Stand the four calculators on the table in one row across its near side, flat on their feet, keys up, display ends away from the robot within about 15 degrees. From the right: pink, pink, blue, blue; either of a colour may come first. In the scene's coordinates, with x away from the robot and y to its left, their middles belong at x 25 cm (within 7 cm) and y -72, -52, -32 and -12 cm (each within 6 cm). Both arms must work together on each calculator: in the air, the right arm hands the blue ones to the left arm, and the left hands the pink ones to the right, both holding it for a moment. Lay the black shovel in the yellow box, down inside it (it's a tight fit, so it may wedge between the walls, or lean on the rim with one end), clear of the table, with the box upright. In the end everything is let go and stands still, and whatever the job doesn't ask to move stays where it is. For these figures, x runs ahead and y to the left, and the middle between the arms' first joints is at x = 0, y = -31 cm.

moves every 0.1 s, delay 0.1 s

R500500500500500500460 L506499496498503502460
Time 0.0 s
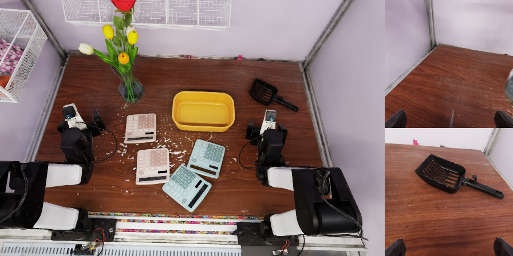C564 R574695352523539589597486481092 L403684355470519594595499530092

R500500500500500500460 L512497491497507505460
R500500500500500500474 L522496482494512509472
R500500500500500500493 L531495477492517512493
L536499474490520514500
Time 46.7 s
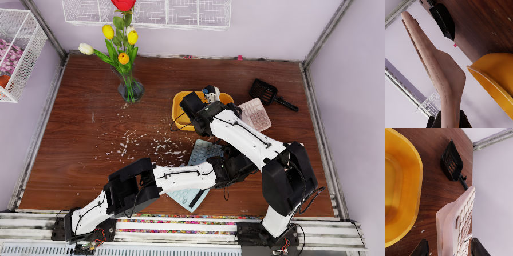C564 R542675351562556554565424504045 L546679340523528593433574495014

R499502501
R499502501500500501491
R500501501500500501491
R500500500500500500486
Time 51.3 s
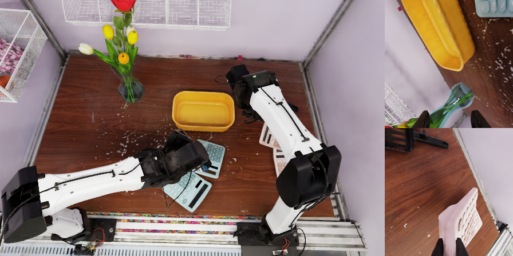C564 R569667344562577516573452452014 L490670328505561579455572447045

R505496489502513508490 L458509495486497501500
R507498487502515510490 L448510497484495500500
R506497489501512508490 L458508495487497501500
R503497488501512508490 L461507492486498500500
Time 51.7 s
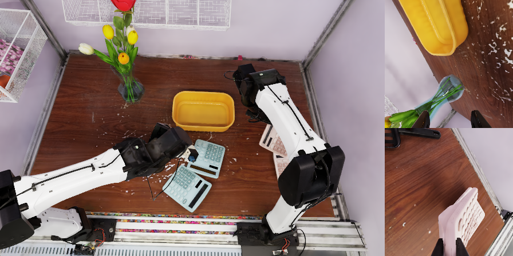C564 R572668341559581509569457442014 L478668331502568573462568438045

R501498487501513509490 L460510491485498501500
R502499485502515510490 L451510493483497500500
R502498488502512508490 L460509491486498501500
R500498487501512508490 L462509488486500501500
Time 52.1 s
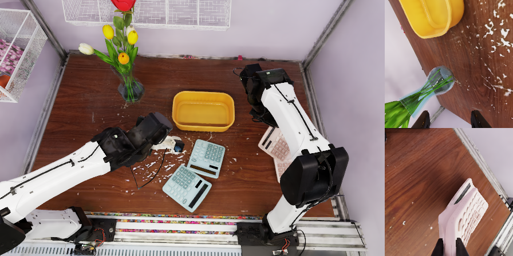C564 R574669338554584504564462433014 L467667334500574567469564429045

R498501485500513508490 L462511487485500500500
R498504482499516509490 L453510489483499500500
R499503485499512507490 L464509487486500500500
R497503483498513508490 L467509485486501499500
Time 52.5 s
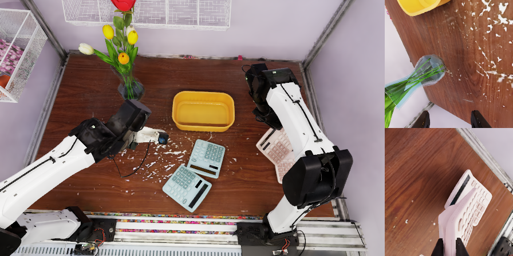C564 R575670336548587499557468425014 L454666336497580560476558422045

R496504481498514508490 L466508485486501498500
R495505479497516509490 L457506487485499497500
R496504481497512507490 L468505487488500498500
R494504480497514509490 L473503485488502496500
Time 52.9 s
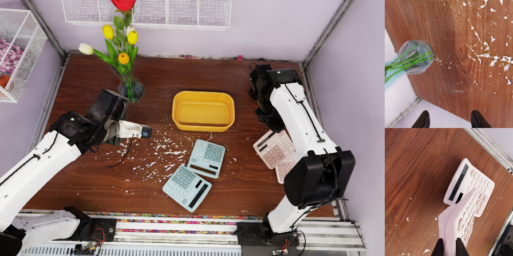C564 R574671333543590495549472417014 L441667336495585553482551416045

R492505478496516510490 L471501485488502494500
R492504478496516510490 L470499486489500494500
R490506475495519511490 L473498485490501494500
R487506472494522512490 L481499483490503494500
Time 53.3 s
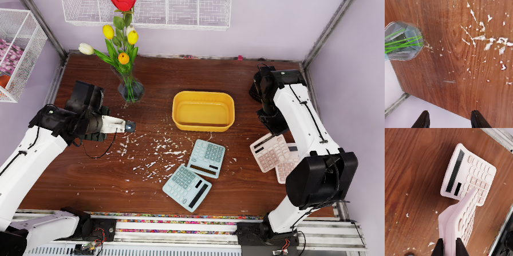C564 R573673330535593489539475411014 L430667337495589546489545411045

R485507470494525514490 L489500483492504495500
R483506469493526515490 L497501484493505496500
R482506468492526515490 L505502485494506497500
R481506469492526515490 L504501486495504497500
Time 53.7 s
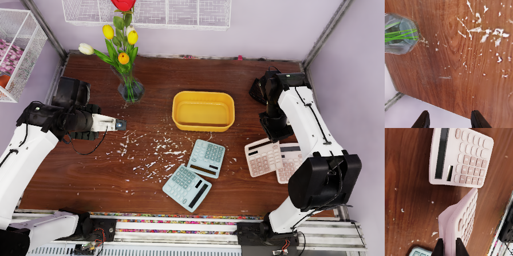C564 R571676325521596482521477405014 L426667336497591542491542410045

R481508471490523513490 L503501488496503497500
R482509474489520512490 L503501488496503497500
R484511480488515509490 L502501490497502498500
R487513484487510507490 L502500492498502499500
